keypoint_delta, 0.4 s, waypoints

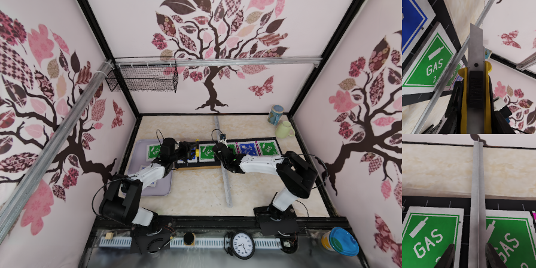R 92 803 506, -11 58 81, 99 3 12, 37. L -48 746 482, 74 35 57, 6 -88 46, 40. Camera 902, -2 79 61, 100 3 0

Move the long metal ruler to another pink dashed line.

R504530498519499506511497499 L500500500498535482502465518
